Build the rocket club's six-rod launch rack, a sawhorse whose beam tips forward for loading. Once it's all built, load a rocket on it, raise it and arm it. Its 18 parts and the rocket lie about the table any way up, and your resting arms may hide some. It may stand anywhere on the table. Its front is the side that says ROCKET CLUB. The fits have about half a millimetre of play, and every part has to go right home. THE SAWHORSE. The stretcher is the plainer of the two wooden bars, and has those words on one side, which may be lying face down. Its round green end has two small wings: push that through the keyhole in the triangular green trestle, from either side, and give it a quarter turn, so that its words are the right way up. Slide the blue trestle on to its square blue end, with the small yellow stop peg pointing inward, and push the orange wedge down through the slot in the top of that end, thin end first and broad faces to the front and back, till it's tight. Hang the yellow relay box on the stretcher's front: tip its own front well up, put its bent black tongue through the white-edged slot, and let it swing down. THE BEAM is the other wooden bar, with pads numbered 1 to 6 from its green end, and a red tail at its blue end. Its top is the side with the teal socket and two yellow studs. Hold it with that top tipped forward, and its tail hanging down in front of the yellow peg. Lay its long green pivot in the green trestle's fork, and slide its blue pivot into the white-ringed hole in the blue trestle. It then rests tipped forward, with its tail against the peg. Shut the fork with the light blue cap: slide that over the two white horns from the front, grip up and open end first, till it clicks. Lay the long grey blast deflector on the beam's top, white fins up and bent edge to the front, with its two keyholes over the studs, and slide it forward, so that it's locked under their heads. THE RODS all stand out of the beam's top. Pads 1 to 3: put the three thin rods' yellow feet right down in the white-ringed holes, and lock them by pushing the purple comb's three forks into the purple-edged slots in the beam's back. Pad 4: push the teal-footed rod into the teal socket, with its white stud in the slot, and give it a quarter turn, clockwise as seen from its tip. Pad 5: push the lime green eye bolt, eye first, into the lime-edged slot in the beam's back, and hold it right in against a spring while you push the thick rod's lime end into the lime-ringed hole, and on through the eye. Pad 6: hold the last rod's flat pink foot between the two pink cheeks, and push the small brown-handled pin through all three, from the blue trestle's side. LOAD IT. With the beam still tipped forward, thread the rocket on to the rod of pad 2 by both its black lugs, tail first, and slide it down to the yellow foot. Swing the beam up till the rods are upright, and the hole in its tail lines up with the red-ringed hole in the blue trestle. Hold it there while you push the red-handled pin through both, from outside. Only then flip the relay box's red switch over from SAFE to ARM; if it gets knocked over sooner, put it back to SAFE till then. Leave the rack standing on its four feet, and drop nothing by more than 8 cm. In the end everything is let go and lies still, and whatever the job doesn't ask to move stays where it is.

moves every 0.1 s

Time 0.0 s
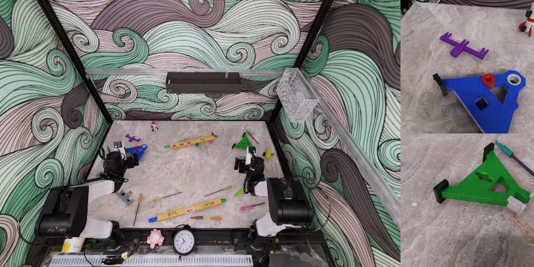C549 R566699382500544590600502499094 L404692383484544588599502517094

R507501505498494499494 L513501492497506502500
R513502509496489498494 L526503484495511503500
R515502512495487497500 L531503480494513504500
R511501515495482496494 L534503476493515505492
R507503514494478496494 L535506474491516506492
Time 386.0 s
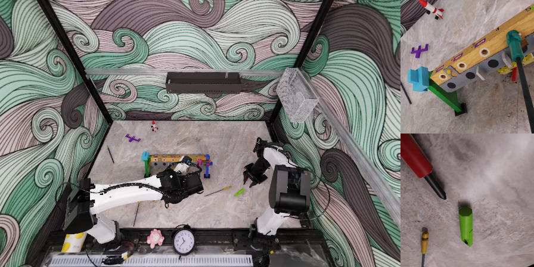C549 R563702345475595484557501418036 L470670346476556579576562479038

R499498500497502504500
R498497499498501503500
R498497498498501503500
R498497498498501503500
R498497498498501503500
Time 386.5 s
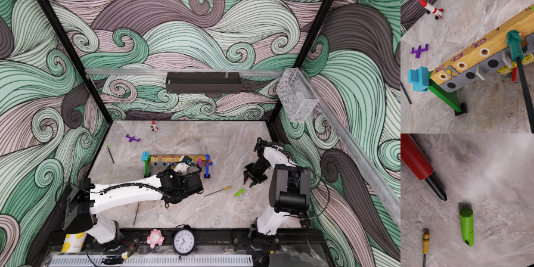C549 R563702345474595484557501418036 L470670346476556579576562479038

R498498499498501503500
hold
hold
hold
hold
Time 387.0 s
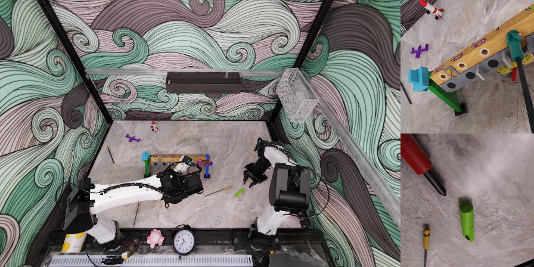C549 R562701345471594482556501417036 L470670346476556579576562479038

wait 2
R497513499500497499500
R494524498500495499500
R494525497500495499500
R493527496500496499500
R494524498502498499500
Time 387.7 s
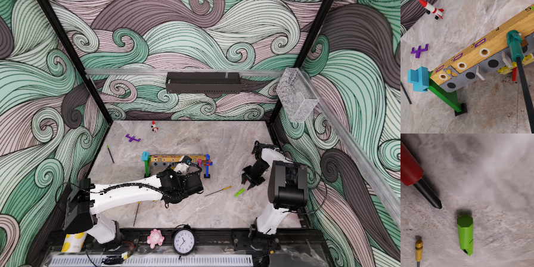C549 R561707344471594480559500419036 L470670346476556579576562479038

R494524498
R495518498
R495516500
R496514500
R495515498
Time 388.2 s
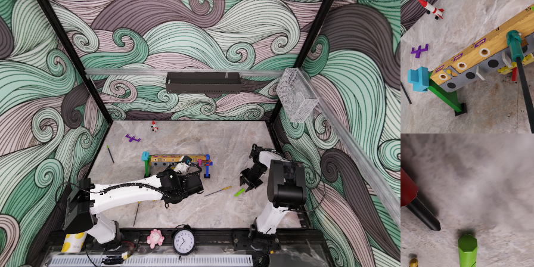C549 R560713343472594481560501420036 L470670346476556579576562479038

R495515496
R495514496
R495513497
R495512497
R496510497
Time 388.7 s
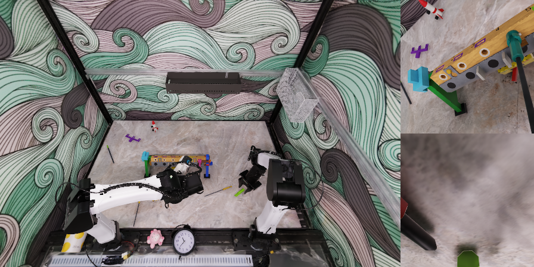C549 R559716343472594481560502420036 L470670346476556579576562479038

R496508497
R497506497
R497505497
R497505496
R497505496
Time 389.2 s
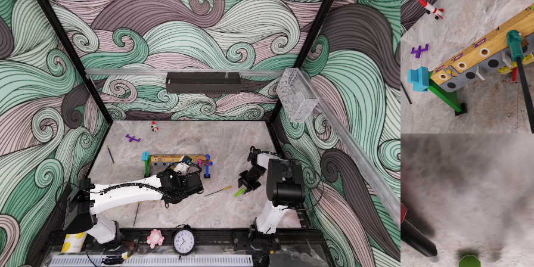C549 R559717343472594481560502420036 L470670346476556579576562479038

R498504497
R499502499
hold
R500500500500500499463
R500500499500500500463
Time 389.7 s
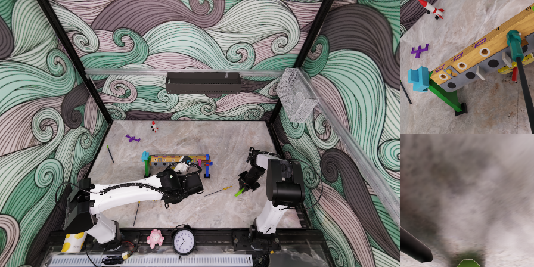C549 R558718342472594481559501419014 L470670346476556579576562479038

R500500499500500500485
R500500499500500500487
R501500500500500499487
R501500500500500499487
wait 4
R500485500 L502500506495502496500
R499470500 L504500512489505493500
R500469500 L506500511489505492500
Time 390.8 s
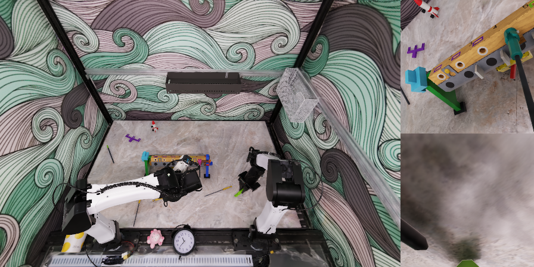C549 R558715342472594480559500419013 L469670347478561576576560474038

R494461508506496500490 L510498514489508490500
R487459510508492500490 L517497513490511489500
R484460510509490500490 L518497513490512489500
R482458513511489501490 L519491516493513488500
R482458513511489501490 L521487517495516487500
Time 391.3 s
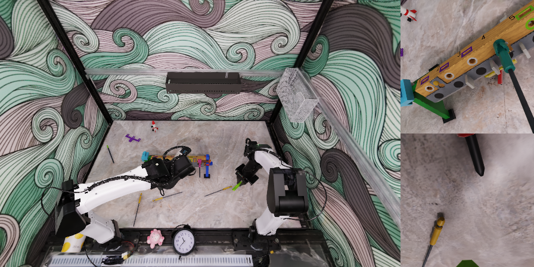C549 R552702346474596487567508426013 L471668352491571570578548461038

R482459514511488501490 L522484516496516487500
R481457515513488501490 L521484517498518487500
R480457515513487501490 L521486518500519488500
R481458514513487501490 L520488517501519488500
R481457516514487502490 L518496517501519489500
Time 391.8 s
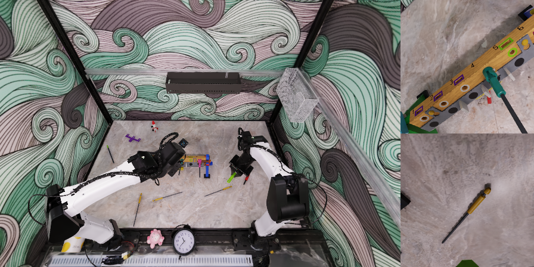C549 R544689351474597496577518439013 L473662357512572568576538447038

R481456516514487502490 L517505517500520491500
R481457515514487502490 L516509516499520492500
R480455516515486502490 L515514516499521492500
R480455516515486502490 L514518516499522491500
R481457516515487502490 L513519515500522491500
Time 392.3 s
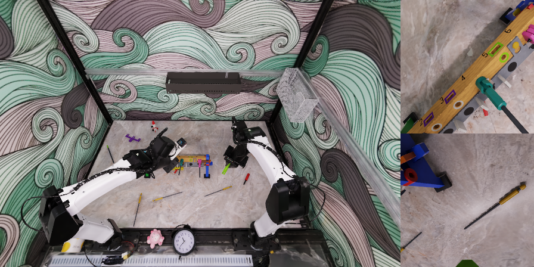C549 R535675357472596507585528456013 L472668363527575561567531432038

R480459517515486502490 L511519514502523490500
R478461518515485502490 L510519513504525488500
R481468517513487502490 L510514511505523489500
R478474519515485502490 L507511509509524488500
R475479521516484503490 L506509508512527486500
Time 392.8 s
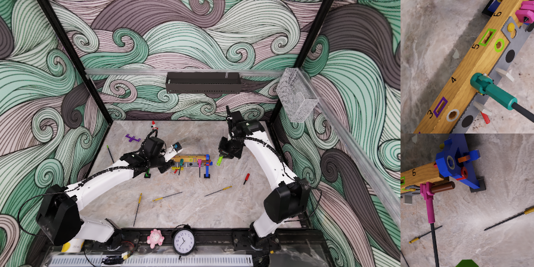C549 R527663362468593516590536475013 L469680366543573552553526419038

R470485526519482503490 L500511505514528486500
R466489533523481505490 L498508504516528485500
R464497536525480505490 L506497503515523487500
R463505537525480506490 L513487502514518489500
R462510537525480505490 L516482503512513491500
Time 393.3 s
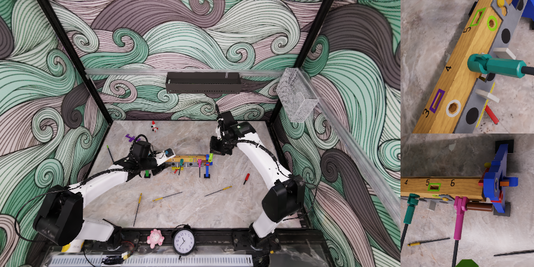C549 R516665368461588526592540502013 L464686367559565548539529412038

R461510538526480506490 L513486502509509493500
R459507540528480507490 L510491500506507494500
R459505540529479507490 L508494500504506495500
R458503541529480508490 L506495500503504496500
R459501539528481508490 L505495500502503497500
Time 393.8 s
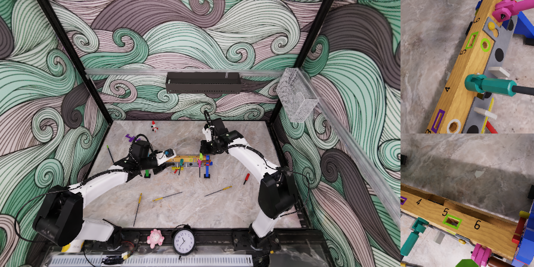C549 R504675378451580534586539531013 L467683367566559547534532412038

R467495532524485507490 L503498500
R471492529522486507490
R474491526521488506490
R475493523519489506490 L499502500
R477495519517490505490 L498502500
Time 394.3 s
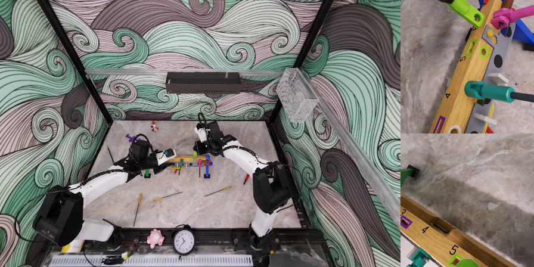C549 R496679384444572540580535549013 L468682367567558546534532411038

R480493517514492505490 L498502500
R485492514512493505490 L499502500
R488492510510495504490 L499502500
R490495507509496504490 L499502500
R490497505508496504490 L499502500
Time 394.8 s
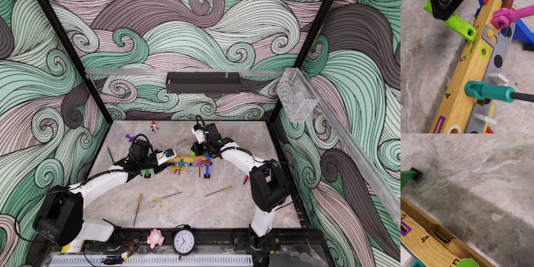C549 R493681385441569542577533554013 L468682367567558546534532411038

R491497505508497504490 L499502500
R492492506508497504490 L499502500
R493492505506497503490 L499502500
R494491504505497502490 L499502500
R494491504505497502490 L499502500
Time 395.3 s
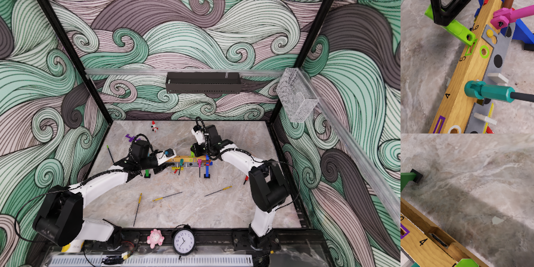C549 R493682386440567543577532555013 L468682367567558546534532411038

R494491504505497502490 L499502500
R494491504505497502490
R494491504504498503490
R495492504504498503490
R496493504503499502490
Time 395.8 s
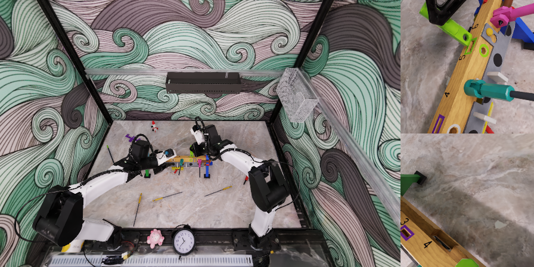C549 R491681386438566544575532558013 L468682367567558546534532411038

R498495503
R499497502
R500498502
R500498501
hold
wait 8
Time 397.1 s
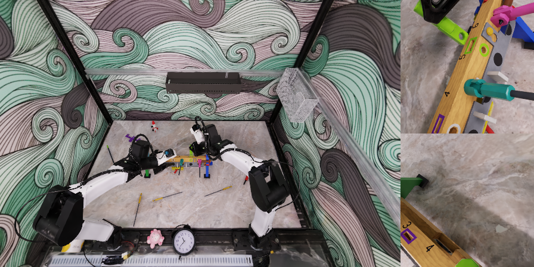C549 R491680386438564544574531559013 L468683367567558546534532411038

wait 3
R501502500
R502504500499500501490
R501506499499499502490
R501507497498498502490
R500508497498498502490
R501509496
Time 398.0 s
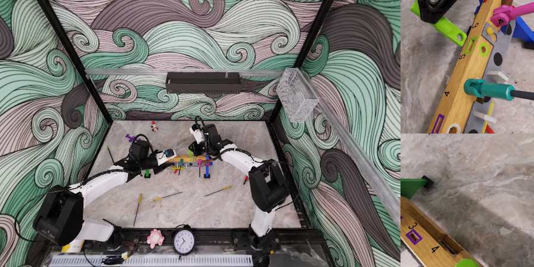C549 R490679386436563543573533560013 L468683367567558546534532411038

R502510497
R503510497
R503510498
R503511498
R503510498
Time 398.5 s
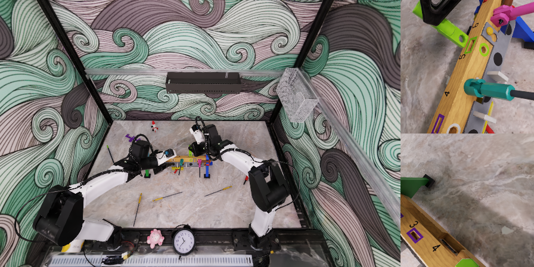C549 R490680386435563542572534560013 L468683367567558546534532411038

R502508499
R501504500
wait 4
R500501500
R500501499
R501502499
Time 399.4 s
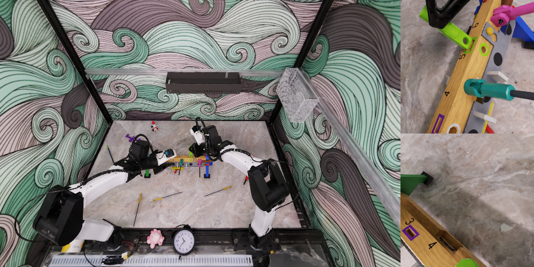C549 R490682385435564542572534560013 L468683367567558546534532411038

R501503498
R501502498
hold
R500501498
R499503497
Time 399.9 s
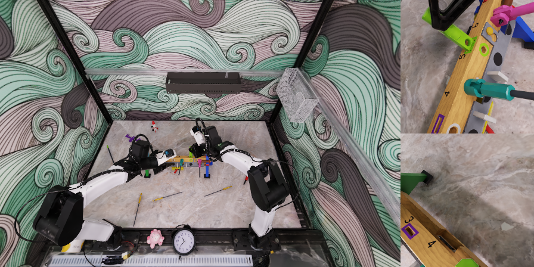C549 R490682385435563541572535560013 L468683367567558546534532411038

R499504496
R500505496
R501505497
R502505497
R502505497
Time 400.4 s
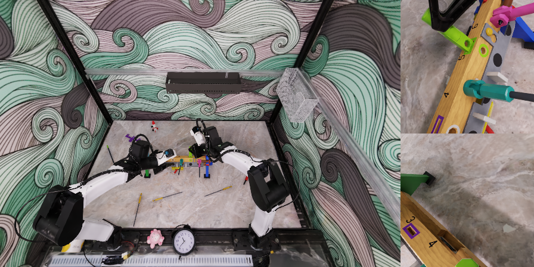C549 R490682385433562542571535561013 L468683367567558546534532411038

R502505497
R502505497
R502505497
R502505497
R502505497
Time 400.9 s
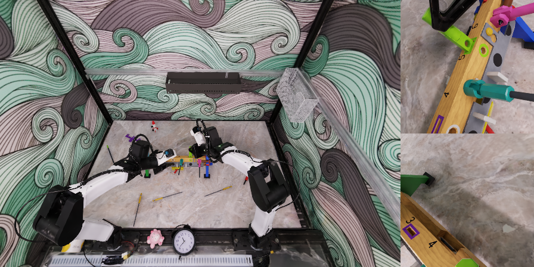C549 R490682385434562542571535561013 L468683367567558546534532411038

R502504497
R502505497
R501505497
R501504498
R502504498
R502505497498501498490
R502505497498503497490
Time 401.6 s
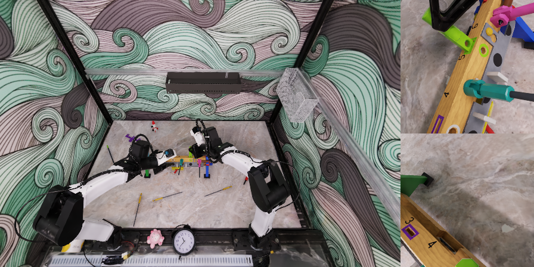C549 R490682385435562543572534560013 L468683367567558546534532411038

R502505497498505496490
R502506497498505495490
R502506497497506496490
R502507497497506496490
R502506497497504497490
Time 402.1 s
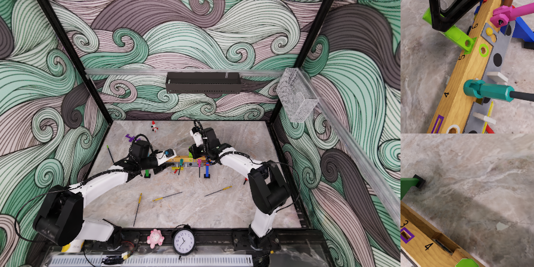C549 R490682385440564548577531555013 L468683367567558546534532411038

R502506497497503497490
R502507497497501498490
R502507498497501498490
R503507498497498500490
R503507499497496501490
R503507499497495502490
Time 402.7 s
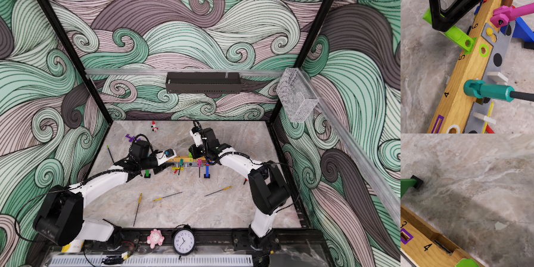C549 R490682385441565548578530555013 L468683367567558546534532411038

R502507498497493503490
R501507498497491504490
R500506498498490504490
R500506498498490504490
R499506498499490504490
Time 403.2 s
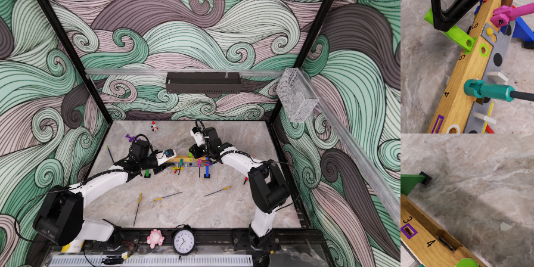C549 R491683384436563543573534560013 L468683367567558546534532411038

R499505498499490505490
R499500501500490506490
R499495503502492506490
R499495503502494504490
R497495502502496502490
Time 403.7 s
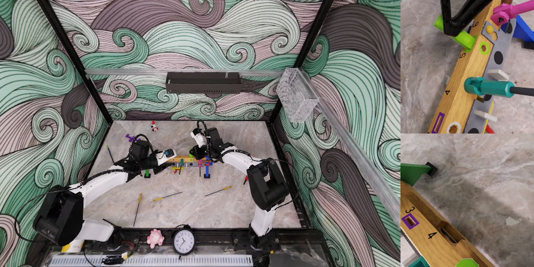C549 R491685384432563537568537563013 L468683367567558546534532411038

R496495502502498501490
R496495502502500500490
R498495503502503499490
R498495503502504499490
R498495503502505498490
R499495503501504499490
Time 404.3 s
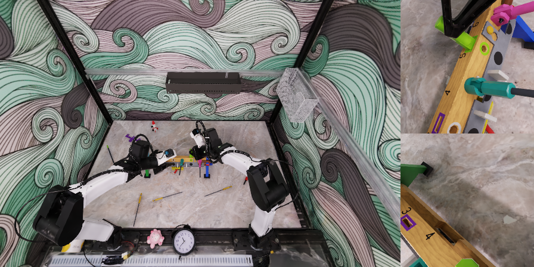C549 R491685383434564539571535561013 L468683367567558546534532411038

R499494504
R499494504
R499494504
R499494504
R499494504
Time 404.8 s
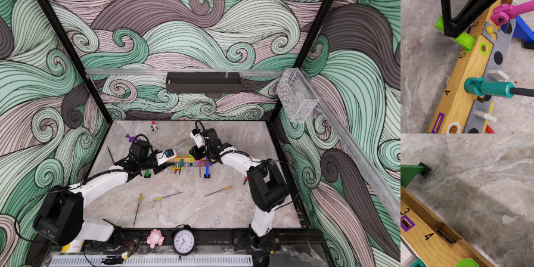C549 R491685383436565540572534560013 L468683367567558546534532411038

R499494503
R499494503
R499494503
R499494503
R498494503
R498494503
R498494503502499502490
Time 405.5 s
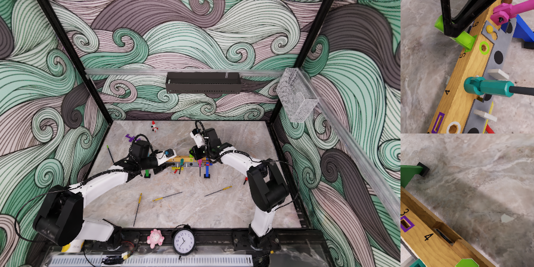C549 R491685383436566540573534559013 L468683367567558546534532411038

R500497503501499502490
R502499503499499502490
R502500503
R501500502
R501500502
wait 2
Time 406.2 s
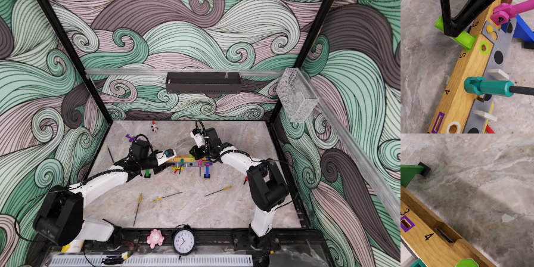C549 R491685383436566539572535559013 L468683367567558546534532411038

hold
hold
hold
hold
hold
L486496504497492500500
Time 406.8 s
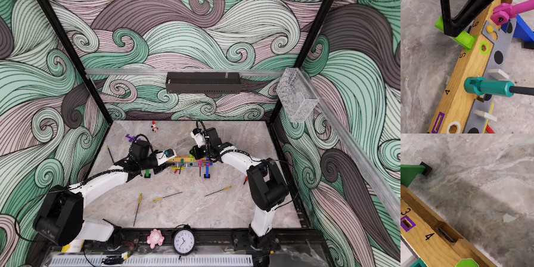C549 R491685384435565539572537559013 L467683367567558546534532411038

L471491508494485500500
L459487511491479500500
L456481512491477499500
L457476513491476499500
L458476513491476498500
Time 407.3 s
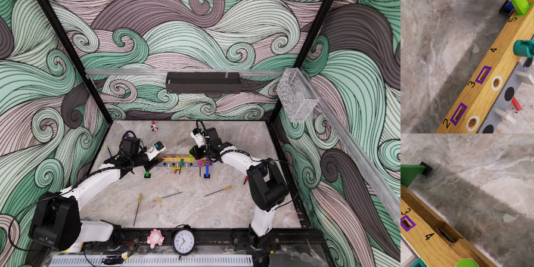C549 R491685384435565539572537559013 L452680372553564555556522420038

L457478511490476498500
L457479509490476498500
L457479509491475498500
L457479508491475498500
L456480508491475498500
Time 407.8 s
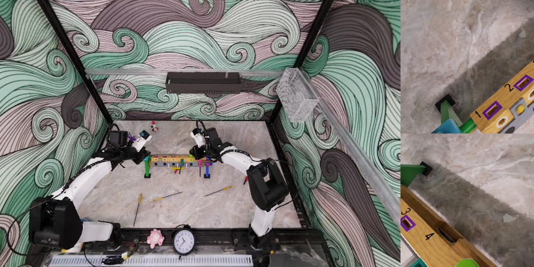C549 R491685384435565539572536560013 L437675377538570561576514437038

L456481509491475497500
L456488509491475497500
L456495509490474497500
L456504508490474497500
L456507510491474498500
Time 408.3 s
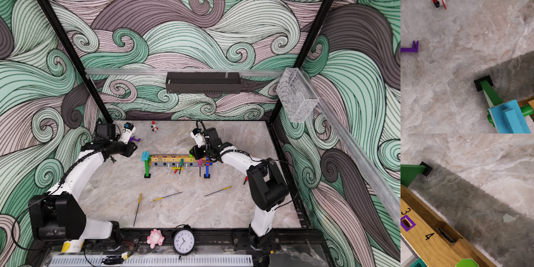C549 R491685384435565539572536560013 L417672382519576562594505466038

L470504507494482498500
L471507508496482499500
L470510509497482499500
L472508509498483499500
L468512512498482499500
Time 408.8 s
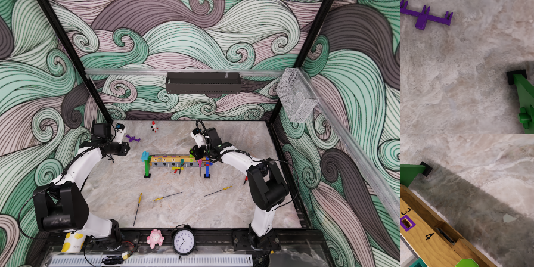C549 R491685384435565539572536560013 L406679384507581558599501487038

L466513514499481499500
L470510514500483500500
L468512514500481500500
L466511515500480500500
L469509515501482500500
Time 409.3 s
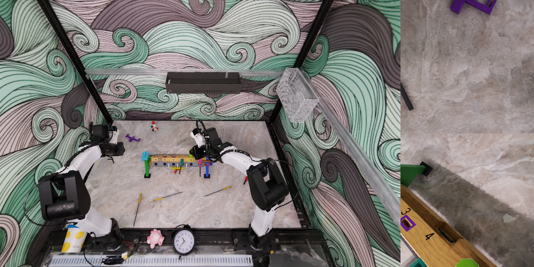C549 R491685384435565539572536560013 L395688387497584554600498509038

L466510516500481500495
L464509518501480501495
L468505518502482501500
L466508516502481502500
L467508515502481502500
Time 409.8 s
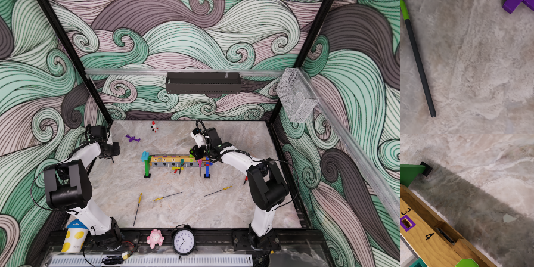C549 R491685384435565539572536560013 L384696390487587548595498530034

L467507516502482502500
L474502513502487502500
L478500512502488502500
L481498511503489502500
L481499511502490502500
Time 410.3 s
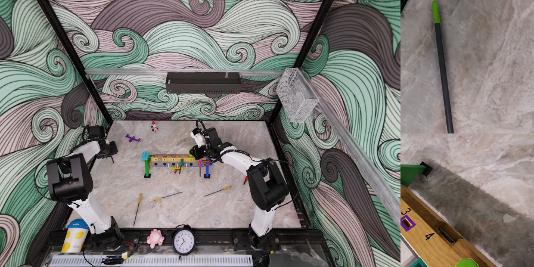C549 R491685384435565539572536560013 L376701393480587545590498543034

L481500509502491502500
L483499509501492503500
L485498509502492503500
L486498509502493503500
L486498508502493502500
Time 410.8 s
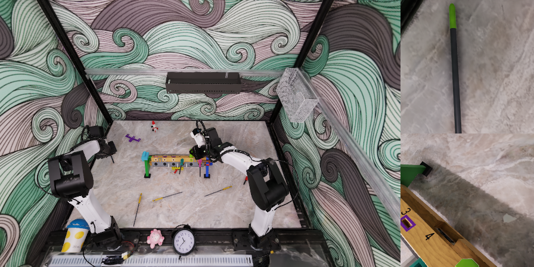C549 R491685384435565539572536560013 L372704394477587543587499550034

L486498508501493502500
L488496507501494502500
L491495506501496503500
L493494504501497502500
L494495504501498502500
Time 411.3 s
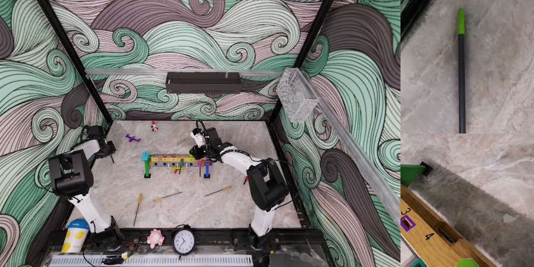C549 R491685384435565539572536560013 L371704395475587542585498553034

L494495504501498502500
L494495504501498502500
L495495504501498502500
L496497502
L498500500
hold
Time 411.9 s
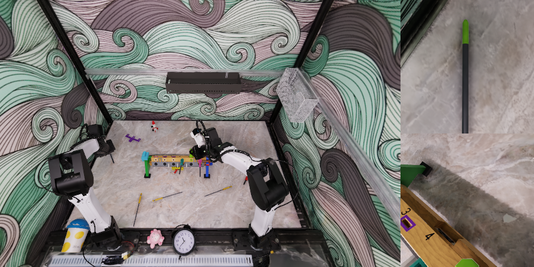C549 R491685384435565539572536560013 L369703396473586543584499554034

hold
hold
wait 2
L496512506
L493521511
L493521512
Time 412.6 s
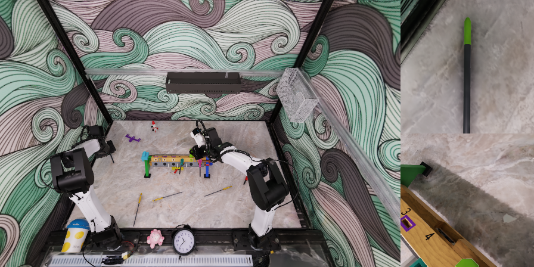C549 R491685384435565539572536560013 L368708397473587541584500555034

L493518512
L494510514503501501500
L493507516504501502500
L495505513504502501500
L496505510503502501500
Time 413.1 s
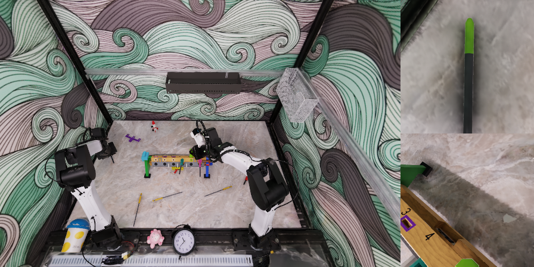C549 R491685384435565539572536560013 L366714400473587541583500556034

L496504509502502501500
L497505510
L498506509
L498506508
L498505508
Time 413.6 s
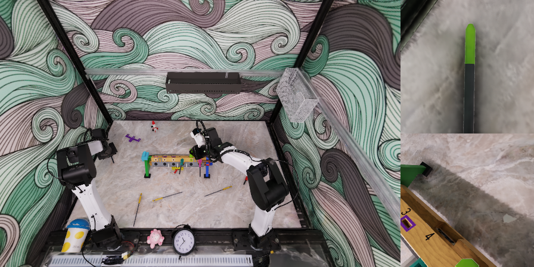C549 R491685384435565539572536560013 L364717401472587541583500556034

L498504508
L499501507
L500501505
L501501503
L501501503
L501501502
L501501502
